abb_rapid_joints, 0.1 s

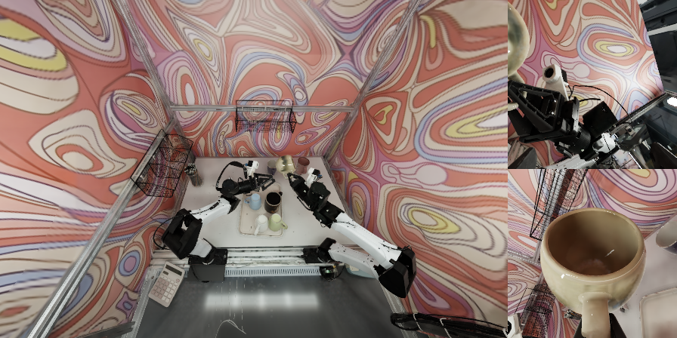R joints 37 56 42 8 13 63, 313 -123 322, 91 40 -11, 10 -46 -88, 16. L joints -34 83 45 67 47 -89, 251 -15 376, 9 -94 33, -40 26 88, 92. Camera -121 71 903, 63 -1 -77, -1 -100 1
T_ROB_R: MoveAbsJ [36.7,55.7,41.6,8.1,13.0,62.9], vmax, fine, tool0;
T_ROB_R: g_MoveTo 15.5;
T_ROB_L: MoveAbsJ [-34.2,82.8,44.7,67.1,46.6,-89.0], vmax, fine, tool0;
T_ROB_L: g_MoveTo 91.9;

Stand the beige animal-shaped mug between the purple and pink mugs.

T_ROB_R: MoveAbsJ [31.3,59.6,44.7,10.5,8.3,54.7], vmax, fine, tool0;
T_ROB_R: g_MoveTo 0.5;
T_ROB_L: MoveAbsJ [-32.2,80.5,40.9,55.0,45.6,-78.3], vmax, fine, tool0;
T_ROB_L: g_MoveTo 92.3;
